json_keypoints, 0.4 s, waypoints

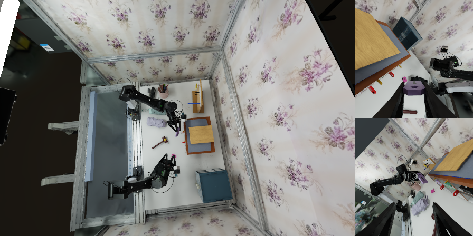R 298 -152 262, 38 92 8, 64 -19 -75, 67. L 372 31 240, 27 -93 -23, -60 -35 72, 33. Camera 352 -168 1279, 3 27 -96, 99 -11 0
{"right": {"points": [252.8, -262.4, 252.8, 270.1, -143.1, 295.0, 325.5, -160.0, 229.9]}, "left": {"points": [338.6, 142.9, 267.0, 355.5, 21.3, 259.1, 387.6, 40.1, 220.6]}}

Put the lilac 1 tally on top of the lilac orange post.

{"right": {"points": [252.9, -262.5, 252.7, 269.7, -143.2, 295.3, 325.7, -160.0, 229.5]}, "left": {"points": [337.0, 98.8, 258.8, 336.0, -22.1, 273.6, 362.7, -19.0, 241.8]}}
